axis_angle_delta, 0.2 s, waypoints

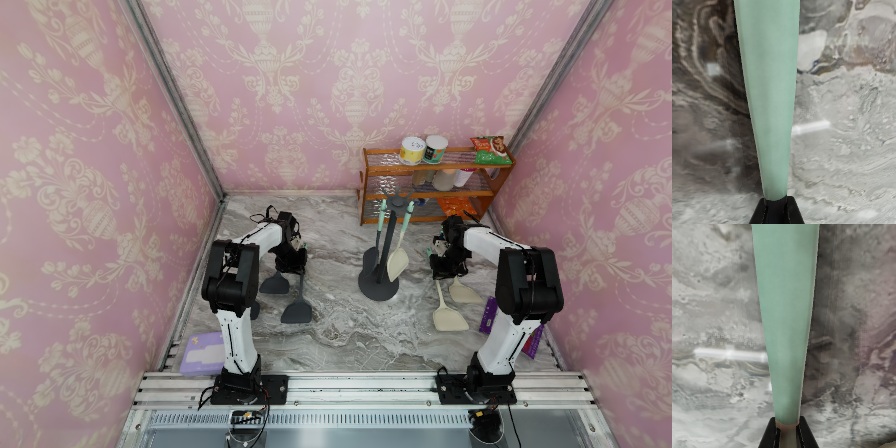R 330 -273 21, -1 13 -99, 0 -99 -13, 11. L 352 191 22, -4 -30 -95, 0 -95 30, 11. Camera -125 67 877, 63 0 -78, 0 -100 -1

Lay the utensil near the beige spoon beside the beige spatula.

right position: -0.7 -0.1 -0.1; rotation: -0.21 0.98 0.03 2.2; gripper: 0.0
left position: -0.2 0.0 0.1; rotation: 0.28 0.96 0.03 1.0; gripper: 0.0
